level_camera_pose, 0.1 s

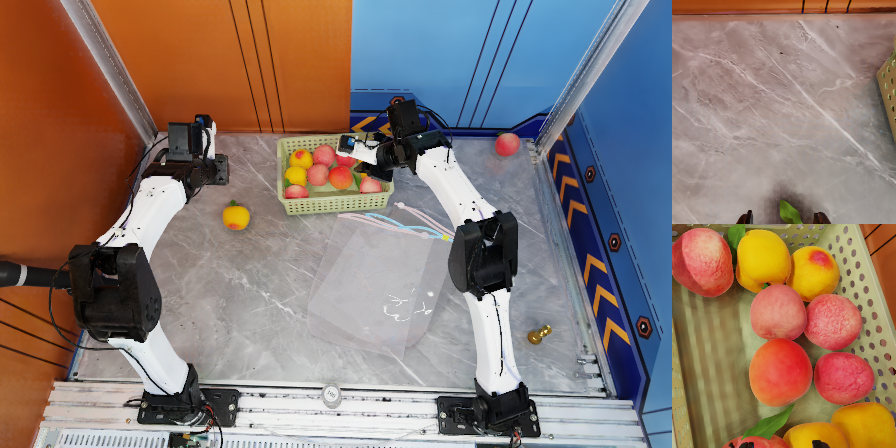R 50 781 634, -58 72 38, 16 -36 92, 26. L -289 760 611, 3 72 69, 100 0 -4, 27. Camera 933, -1 86 51, 100 1 0
R513695409442572538516464592026 L428690403503572569600500496027

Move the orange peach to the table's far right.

R511697409441572537515465592027
